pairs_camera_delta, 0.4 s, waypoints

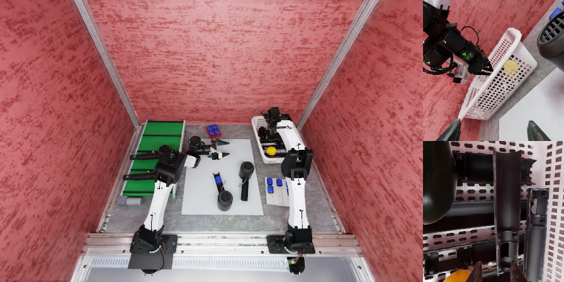R 394 -17 1049, 33 34 88, 93 -27 -25, 22. L 88 43 955, 100 -5 3, 4 95 30, 56. Camera 893, 1 -63 -78

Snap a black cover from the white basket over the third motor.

R: position x=+4 y=+6 z=+16 rotation rx=-0.1 ry=+0.4 rz=+0.2 grip=-1 | L: position x=+0 y=+0 z=+0 rotation rx=+0.9 ry=+0.0 rz=+0.0 grip=-1
